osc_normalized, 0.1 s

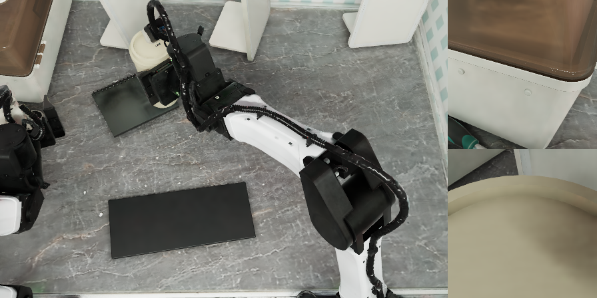R 470 76 134, 65 53 -54, 63 -78 -1, 80. L 386 343 100, 90 31 -30, 31 -95 -2, 94. Camera -1 -1 851, 38 -7 -92, -1 -100 7

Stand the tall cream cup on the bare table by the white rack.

[0.017, -0.085, 0.011, 0.004, -0.006, -0.033, -0.58, 0.000, 0.000, 0.000, 0.000, 0.000, 0.000, -1.00]
